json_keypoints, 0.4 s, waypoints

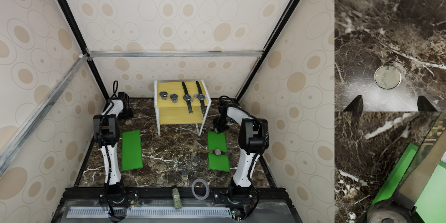R 398 -307 49, 4 -1 -100, -93 -37 -3, 44. L 486 348 55, 20 6 -98, 37 -93 2, 59. Camera -119 53 876, 64 0 -77, 0 -100 1
{"right": {"points": [393.4, -306.4, 168.9, 427.6, -295.5, 50.1, 368.6, -319.3, 48.0]}, "left": {"points": [462.4, 341.0, 172.2, 500.9, 311.1, 55.6, 471.2, 384.4, 53.8]}}

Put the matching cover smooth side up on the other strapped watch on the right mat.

{"right": {"points": [385.8, -306.6, 165.3, 408.8, -297.6, 44.3, 354.5, -318.7, 46.4]}, "left": {"points": [462.6, 340.7, 165.6, 497.9, 311.8, 47.6, 468.7, 386.2, 47.7]}}
